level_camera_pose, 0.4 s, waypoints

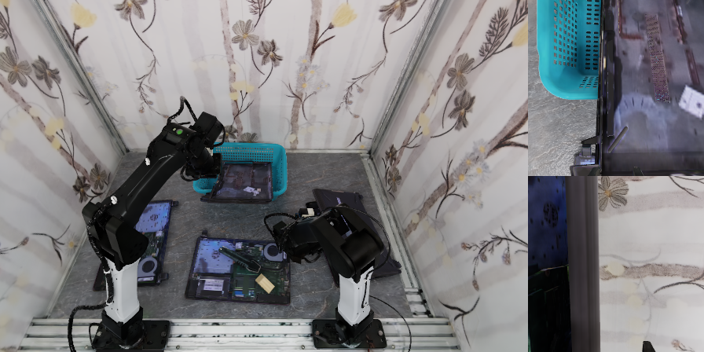R 250 783 422, 86 15 49, 15 -99 3, 31. L -163 636 536, 6 93 36, 100 -7 0, 22. Camera 885, 1 77 64, 100 -1 0
R563696355586515549515401503031 L459659384506593536600493500022

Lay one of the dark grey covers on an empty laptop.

R559705354583530547530405508041
